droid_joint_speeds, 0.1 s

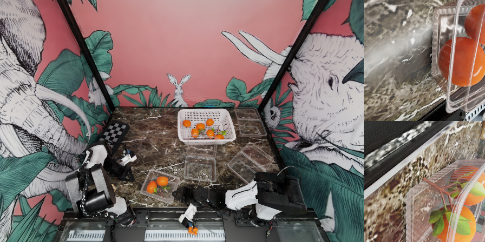R joints 79 94 22 38 4 -90, 85 62 46, 24 80 -55, 13 53 84, 80. L joints 26 84 51 -80 23 46, 154 303 96, -16 -51 -84, -24 -81 53, 16. Camera -122 61 882, 64 -1 -77, 0 -100 1

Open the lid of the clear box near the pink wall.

[-0.01, 0.01, 0.01, 0.34, -0.02, 0.01, 0.15, 0.00, 0.00, 0.00, 0.00, 0.00, 0.00, 0.83]
